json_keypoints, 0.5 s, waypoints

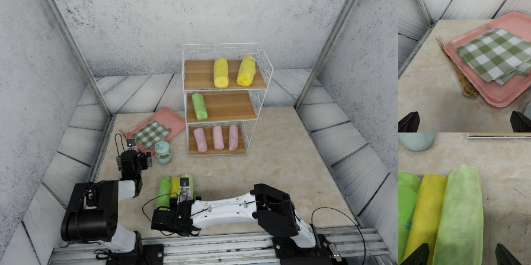R 181 117 67, 73 -1 -68, -2 -100 -2, 70. L 393 348 85, 87 21 -44, 19 -98 -10, 93. Camera -117 77 830, 64 -3 -76, -6 -100 0
{"right": {"points": [93.5, 117.6, 149.1, 182.1, 161.8, 67.8, 180.1, 72.2, 66.4]}, "left": {"points": [288.0, 322.3, 137.8, 403.2, 292.7, 79.2, 382.1, 402.7, 90.4]}}

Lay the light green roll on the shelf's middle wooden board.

{"right": {"points": [83.7, 100.8, 90.8, 178.6, 156.1, 24.9, 189.0, 67.1, 26.3]}, "left": {"points": [288.0, 322.3, 137.8, 403.2, 292.8, 79.3, 382.1, 402.8, 90.5]}}
